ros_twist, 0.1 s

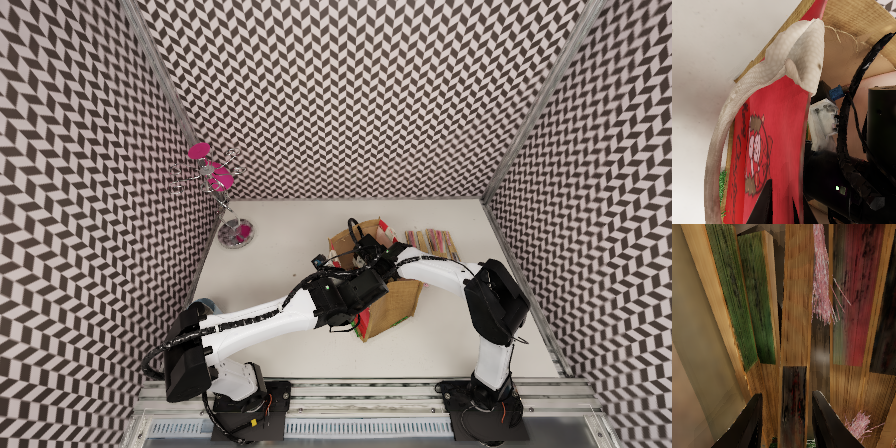R 273 -1 57, 2 32 -95, 32 -90 -30, 35. L 237 44 193, 69 -10 -71, 42 -75 52, 12. Camera -114 70 872, 64 1 -77, 0 -100 -1

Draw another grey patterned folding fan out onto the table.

right_twist: {linear: {x: -0.013, y: 0.014, z: -0.024}, angular: {x: 0.03, y: 0.00, z: -0.01}}
right_gripper: {position: 0.036}
left_twist: {linear: {x: 0.000, y: 0.000, z: 0.000}, angular: {x: 0.00, y: 0.00, z: 0.00}}
left_gripper: {position: 0.000}
